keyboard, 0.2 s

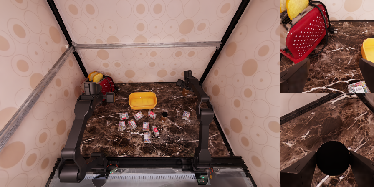R 420 772 718, 32 78 53, 86 0 -52, 39. L -250 586 477, -1 62 78, 100 2 0, 63. Camera 876, 0 77 64, 100 1 0

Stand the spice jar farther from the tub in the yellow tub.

R> r9 s1 x12
